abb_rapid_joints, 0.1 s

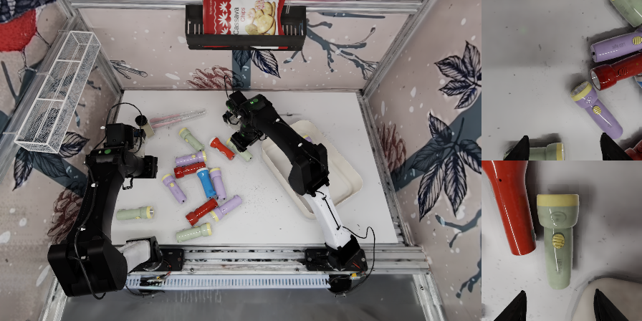R joints 37 143 141 -81 1 -8, 402 -4 89, 7 6 -100, 70 -71 1, 60. L joints 7 71 58 -57 4 7, 266 330 152, 33 -1 -94, 0 -100 1, 61. Camera -90 32 911, 46 -2 -89, 0 -100 2
T_ROB_R: MoveAbsJ [37.2,143.1,140.7,-81.3,0.5,-8.3], vmax, fine, tool0;
T_ROB_R: g_MoveTo 59.8;
T_ROB_L: MoveAbsJ [7.4,70.9,58.2,-57.2,3.7,6.9], vmax, fine, tool0;
T_ROB_L: g_MoveTo 60.8;

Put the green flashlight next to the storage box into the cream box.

T_ROB_R: MoveAbsJ [37.2,143.1,140.8,-81.4,0.5,-8.3], vmax, fine, tool0;
T_ROB_L: g_MoveTo 60.5;
